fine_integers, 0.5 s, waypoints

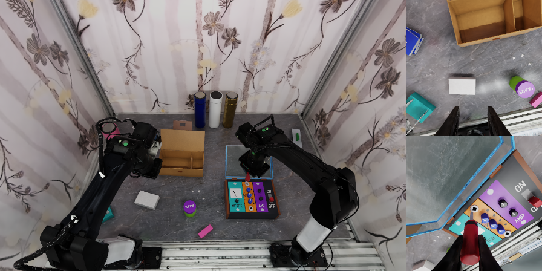R 271 -142 149, -2 0 -100, -76 -64 1, 20. L 250 238 211, 24 -6 -97, -26 -96 0, 35. Camera -116 62 882, 62 -2 -78, -1 -100 1
27088,-14245,14904,28412,-13220,-259,1984,25018,23814,21059,30598,-4109,3917,3501

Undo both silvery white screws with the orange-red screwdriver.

26971,-14991,14780,28333,-13355,-181,740,25010,23809,21057,30599,-4113,3915,3504
